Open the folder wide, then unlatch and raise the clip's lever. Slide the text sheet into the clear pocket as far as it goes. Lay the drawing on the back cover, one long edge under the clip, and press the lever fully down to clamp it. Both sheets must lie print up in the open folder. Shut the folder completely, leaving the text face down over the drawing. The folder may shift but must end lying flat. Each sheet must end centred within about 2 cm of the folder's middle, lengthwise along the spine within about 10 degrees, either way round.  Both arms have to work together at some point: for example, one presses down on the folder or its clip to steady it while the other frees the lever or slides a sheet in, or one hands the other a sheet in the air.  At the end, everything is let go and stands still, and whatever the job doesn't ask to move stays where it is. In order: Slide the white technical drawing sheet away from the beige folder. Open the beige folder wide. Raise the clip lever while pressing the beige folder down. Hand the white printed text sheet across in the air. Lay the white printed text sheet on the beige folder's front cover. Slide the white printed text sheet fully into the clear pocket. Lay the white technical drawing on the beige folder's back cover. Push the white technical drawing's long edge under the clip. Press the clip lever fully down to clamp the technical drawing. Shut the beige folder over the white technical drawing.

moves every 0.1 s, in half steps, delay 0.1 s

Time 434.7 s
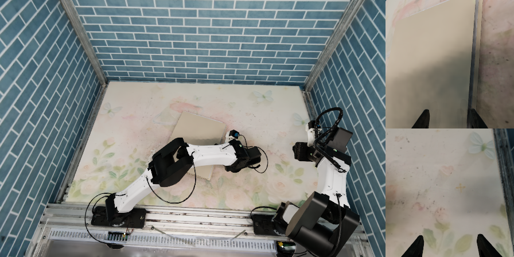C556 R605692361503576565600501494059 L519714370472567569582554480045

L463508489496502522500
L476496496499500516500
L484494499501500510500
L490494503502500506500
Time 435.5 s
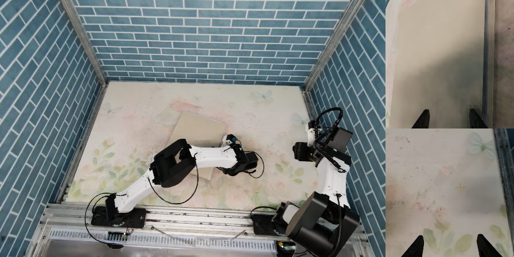C556 R605692361503576565600501494059 L514716368465565568575563478045

hold
L504468500500502496500
L506434500501502492500
L506404500501504488500
L510374499503504482500
L480368499502506468500
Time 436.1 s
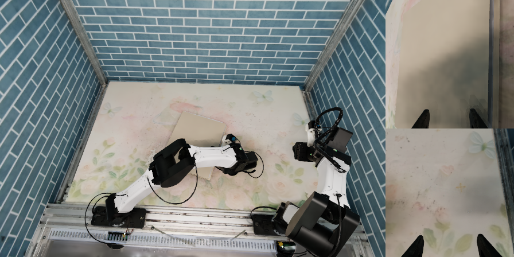C556 R605693361503576565600501494059 L513712367464564567574564478045

L446378498499508460500
L399408493497508452507
L392434498494508442507
L394452499494510436507
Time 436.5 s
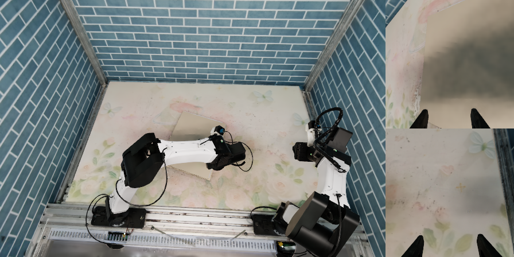C556 R605693361503576565600501494059 L494696365474569568582553477051

L408456500493514432500
L418454500495518430505
L420452502497520430500
L420452500497524432505
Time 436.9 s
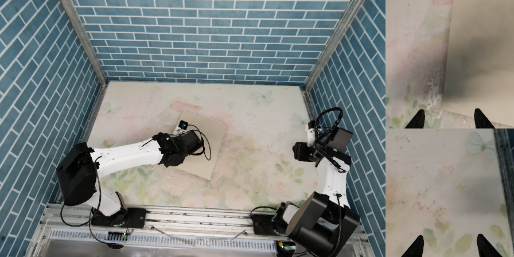C556 R605693361503576565600501494059 L471692364489575565592533477056

L418452498499526434500
L468460500503530452500
L518468501506532468500
L558476504505534480500
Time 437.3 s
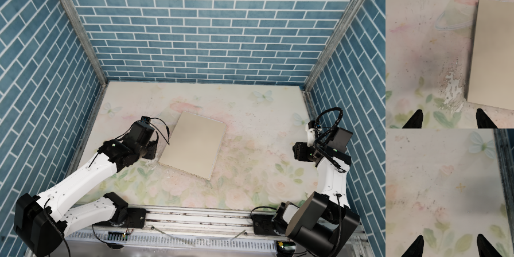C556 R605693361503576565600501494059 L451687363507576564598509480059

L551480508505526484500
L543476511509520483500
L539468513513516483500
L531468514513512483500
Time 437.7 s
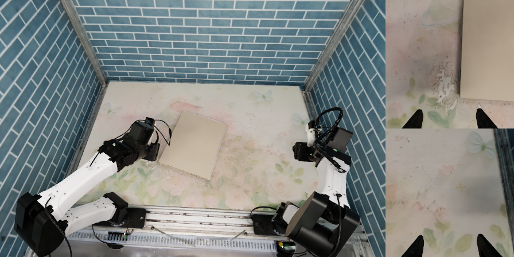C556 R605693361503576565600501494059 L454689362514579560595506471059

L523474512511506487500
L515480511507504491500
L507488508506500496500
L502492504
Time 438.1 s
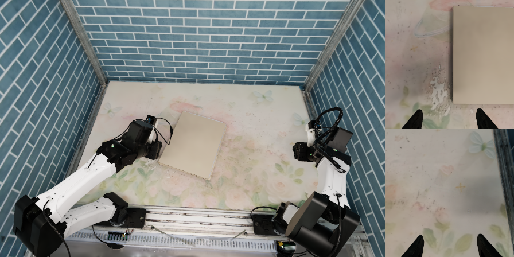C556 R605693361503576565600501494059 L457686363521575563594502467059

L500494504
L498498502
hold
hold
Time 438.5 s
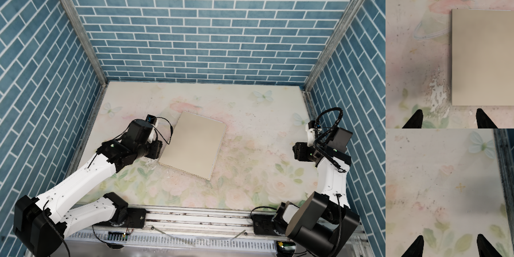C556 R605693361503576565600501494059 L458686364521574563594501466059

hold
hold
hold
hold
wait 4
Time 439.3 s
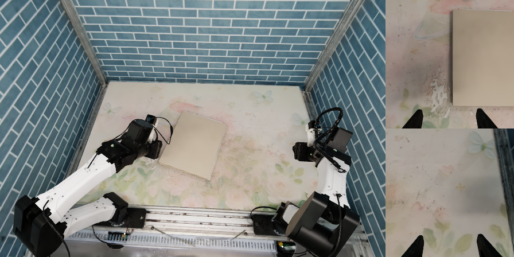C556 R605693361503576565600501494059 L457686364521574564594502467059

hold
hold
hold
hold
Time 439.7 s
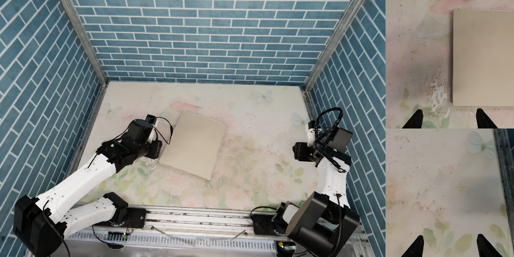C556 R605693361503576565600501494059 L457686364521574564594502467059

done
